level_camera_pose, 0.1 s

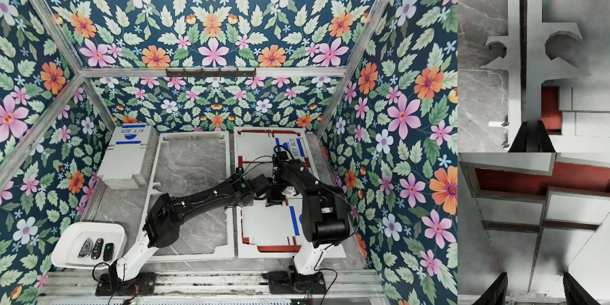R 161 849 415, -30 95 -1, 10 2 -99, 59. L 38 822 406, -5 90 43, 100 5 1, 13. Camera 916, 0 79 62, 100 0 0
R540712354470595499510502401059 L510706351495590543600505501013

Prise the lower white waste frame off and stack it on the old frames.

R540713354471596499510502401060 L511705353497589545600502502000
